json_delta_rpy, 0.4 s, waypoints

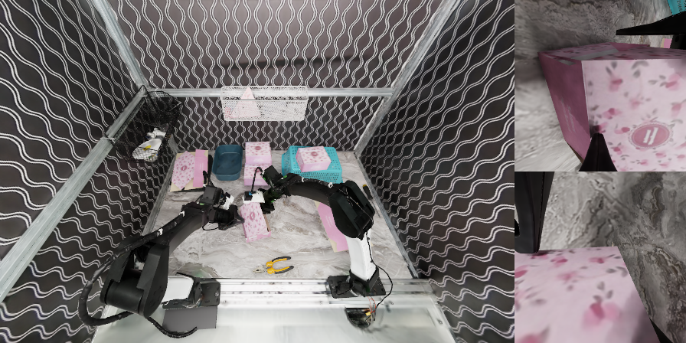R 317 65 62, -11 64 -76, 99 16 -1, 59. L 250 122 88, 11 -69 -71, 13 -70 70, 0. Camera -60 72 799, 63 -3 -78, -5 -100 0

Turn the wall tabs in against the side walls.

{"right": {"position": {"x": 0.0, "y": -0.1, "z": -2.7}, "rotation": {"roll": 1.5, "pitch": 0.5, "yaw": 1.7}, "grip": 0.42}, "left": {"position": {"x": 0.4, "y": 0.0, "z": -0.6}, "rotation": {"roll": 0.3, "pitch": -0.1, "yaw": 0.5}}}
